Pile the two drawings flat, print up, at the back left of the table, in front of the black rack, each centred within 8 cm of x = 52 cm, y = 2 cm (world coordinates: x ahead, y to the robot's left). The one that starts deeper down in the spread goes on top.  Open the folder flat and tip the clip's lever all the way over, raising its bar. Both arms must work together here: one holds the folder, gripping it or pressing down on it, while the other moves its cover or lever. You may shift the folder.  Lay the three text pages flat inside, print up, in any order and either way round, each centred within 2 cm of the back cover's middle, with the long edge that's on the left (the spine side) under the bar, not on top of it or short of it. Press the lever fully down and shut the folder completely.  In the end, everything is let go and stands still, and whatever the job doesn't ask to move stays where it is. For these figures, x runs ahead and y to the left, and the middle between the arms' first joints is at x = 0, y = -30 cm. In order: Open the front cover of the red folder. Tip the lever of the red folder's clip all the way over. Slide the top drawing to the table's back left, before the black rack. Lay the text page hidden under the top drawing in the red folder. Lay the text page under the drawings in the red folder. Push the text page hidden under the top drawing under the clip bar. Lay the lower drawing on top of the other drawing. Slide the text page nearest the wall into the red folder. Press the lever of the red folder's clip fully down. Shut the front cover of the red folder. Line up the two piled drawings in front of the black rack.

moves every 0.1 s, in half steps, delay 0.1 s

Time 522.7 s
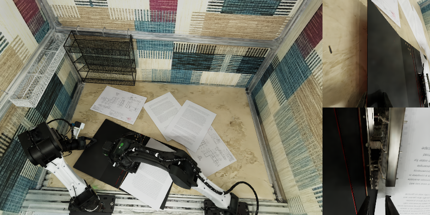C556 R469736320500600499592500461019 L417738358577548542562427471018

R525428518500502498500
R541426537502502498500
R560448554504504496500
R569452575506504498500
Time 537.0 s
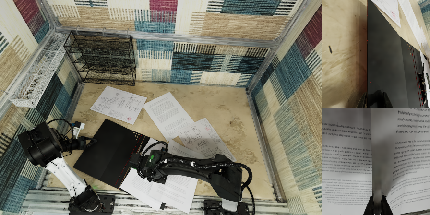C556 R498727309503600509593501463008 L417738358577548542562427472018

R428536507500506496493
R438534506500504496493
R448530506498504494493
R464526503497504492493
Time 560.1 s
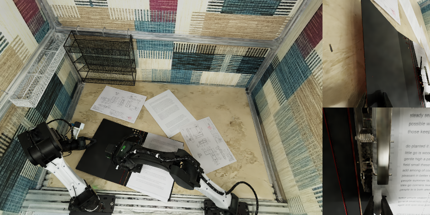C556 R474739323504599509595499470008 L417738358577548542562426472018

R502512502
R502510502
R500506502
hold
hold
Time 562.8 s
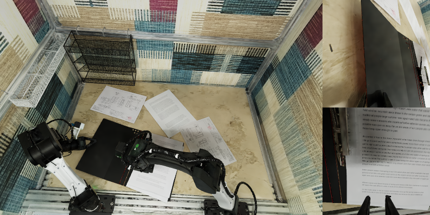C556 R489723318504600509598498479019 L417738358577548542562426472018

R554500492500480502500
R578500495498476500500
R582496502500476502500
R579496507500474504500
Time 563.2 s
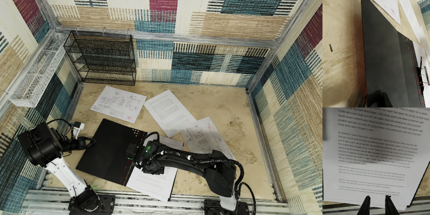C556 R502722317503600509599498489019 L417738358577548542562426472018

R577504505500472504500
R548508503498478502500
R548510503498478502504
R554510504498476502500
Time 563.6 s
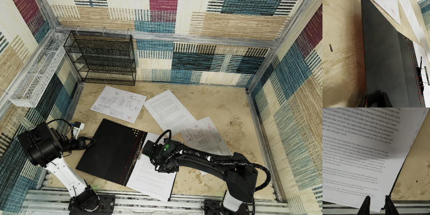C556 R513721318502599510600499498019 L417738358577548542562426472018

R576512501496474500500
R552506498496480502500
R548504499496478502500
R556510498496476502500
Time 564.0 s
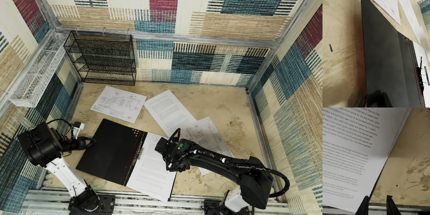C556 R524720319500599512600499508022 L417738358577548542562426472018

R578514499494474500500
R554510496496478500500
R548508497496476502500
R556512496494472500500
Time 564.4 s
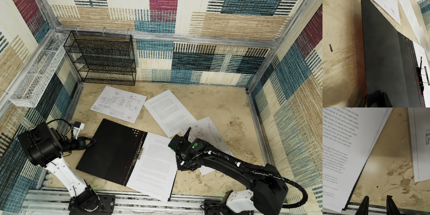C556 R535720320499599512599499514022 L417738358577548542562426472018

R572514495492474499500
R554510496494478500500
R539510491494476500506
R535514489492476501506
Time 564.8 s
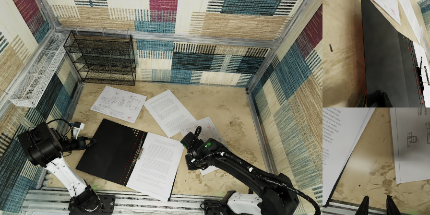C556 R546720322498599513597499524025 L417738358577548542562426472018

R535514489492480499500
R529512490492482501500
R521512488492484501500
R517514489490486501500
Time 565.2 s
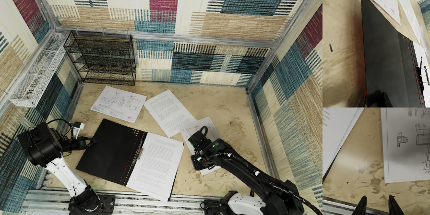C556 R552720322498599513596499529027 L417738358577548542562426472018

R515514489490488501500
R513514489492490501500
R513514487492490503500
R513512487492490503500
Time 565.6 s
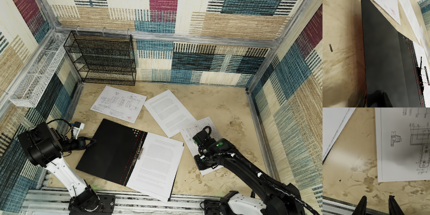C556 R556720322498599512594498533027 L417738358577548542562426472018

R507512487492492503500
R499512488492494503500
R495514488492496503500
R493514488492498503500
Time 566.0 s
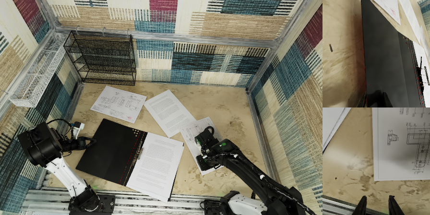C556 R557720322497599512593498536027 L417738358577548542562426472018

R493514488492498503500
R493512488492498503500
R495510490492498503500
R496508494494498500500
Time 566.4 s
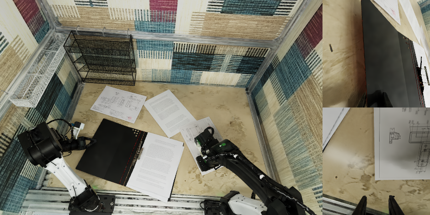C556 R557720321496599511593499536027 L417738358577548542562426472018

R498508496
R498506498
hold
hold
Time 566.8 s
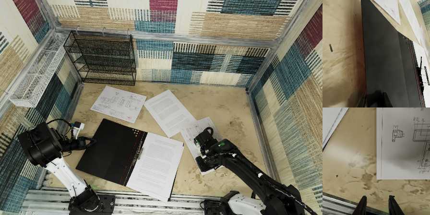C556 R557721321497600508593500536027 L417738358577548542562426472018

hold
R500524502496500498500
R502548502494500496500
R502568500490500497500
R500566504492500499500
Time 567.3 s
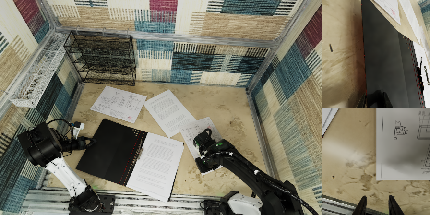C556 R558728319499600503593499537027 L417738358577548542562426472018

R495542512
R495534516502500502500
R495532516502500502500
R497534512500500500500
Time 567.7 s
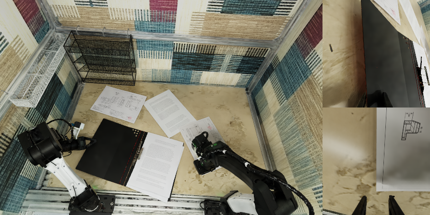C556 R557735320500600500593500537027 L417738358577548542562426472018

R499532508498500500500
R499520508
R499516508
R499514508
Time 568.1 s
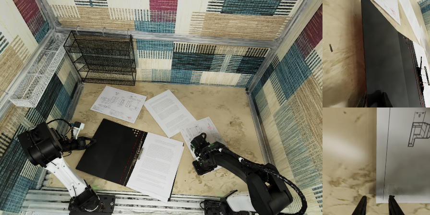C556 R557739320501600499593500537027 L417738358577548542562426472018

R500514506
R500516504
R500518504
R500516504
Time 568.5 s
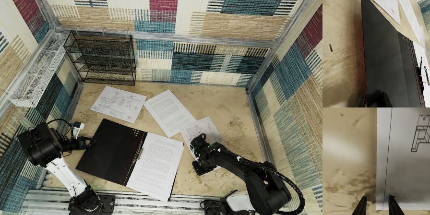C556 R557742320500600499593500537027 L417738358577548542562426472018

R500512504
R502510502
R502510500500502500473
R502510500500502500473
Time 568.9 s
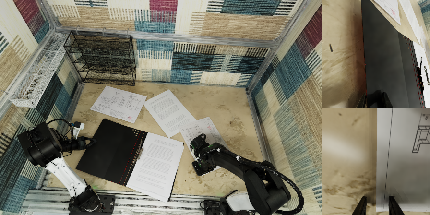C556 R557742320501600499593500537020 L417738358577548542562426472018

R498510498498500502489
R502510500498500500493
R502510498498500500493
R502510498498500500493
R502510500
R502510500
R502510498
R502510500
R502510500
R502510500
R502510500
R502510500
R502510500
R502510498
R502510500
R502510500
R502510500
R502488502
R502466504
R508448524
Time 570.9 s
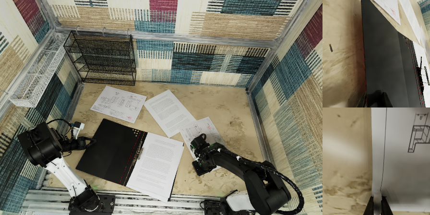C556 R557741320500600498593500537008 L417738358577548542562426472018

R513430545
R513442539
R509466517
R507488491496496496493
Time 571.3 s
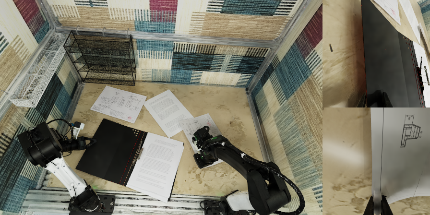C556 R558734327499600501593501536008 L417738358577548542562426472018

R505492490496498496493
R504492494
R504492496
R502492500
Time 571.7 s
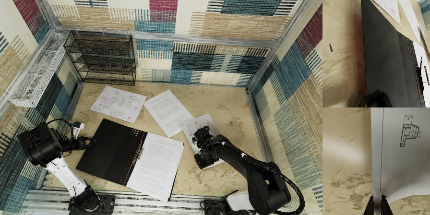C556 R559734326500600499593501536008 L417738358577548542562426472018

R500492502
R498492506
R498494506
R500496506
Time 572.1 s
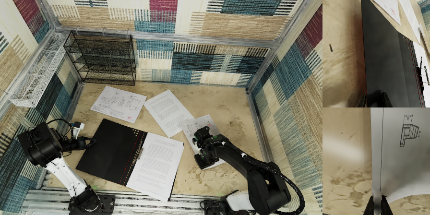C556 R559733326500600498593501536008 L417738358577548542562426472018

R500496504
R500496504
R498498502
hold
hold
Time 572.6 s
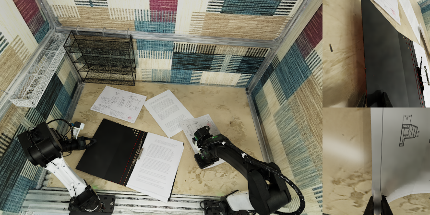C556 R559733326500600499593501536008 L417738358577548542562426472018

hold
hold
R498496530502496502493
R496492560506492504493
R495492571506490504493
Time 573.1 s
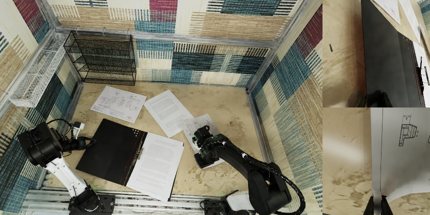C556 R558731329499600501593500538008 L417738358577548542562426472018

R495498577506486504493
R493500579506484504493
R495500573506484504493
R493498579508484503493
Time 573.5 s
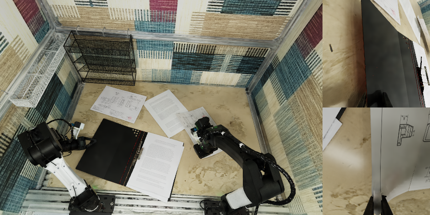C556 R558730340498600504591500542008 L417738358577548542562426472018

R492498581508484503493
R491500573506486504493
R483502573506484506493
R475502576508482505493
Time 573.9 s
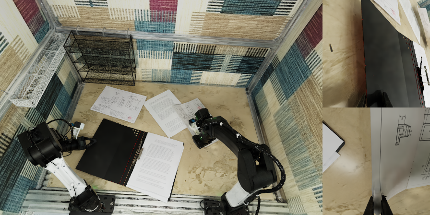C556 R557728352497600509588498548008 L417738358577548542562426472018

R475504570506484506493
R463506571509482507493
R458508565511480509493
R454508561511480509493
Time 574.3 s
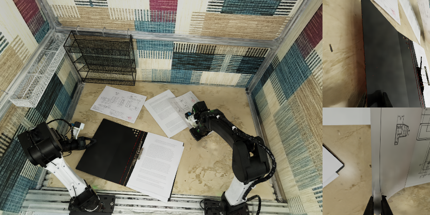C556 R553727365494599514583497556008 L417738358577548542562426472018

R465510543509484507493
R464510537507486508493
R466510532505488508493
R464510537505488508493
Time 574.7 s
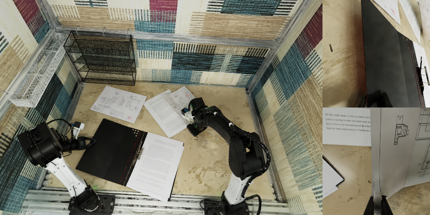C556 R549726370491598518579496561008 L417738358577548542562426472018

R466510532505490508493
R470512526504490506493
R473512522504492506493
R476512524504492506493
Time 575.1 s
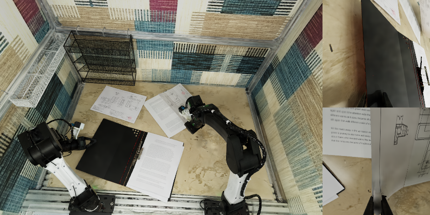C556 R546726374490597520577495564008 L417738358577548542562426472018

R476512524504494506493
R474510526504494506493
R475512520502494506493
R481512515500496506493
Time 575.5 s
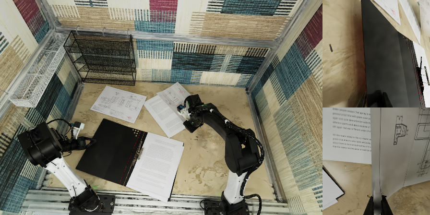C556 R544726376489597522575494566008 L417738358577548542562426472018

R485514511500496506493
R487512511500498506493
R487512509
R489514509
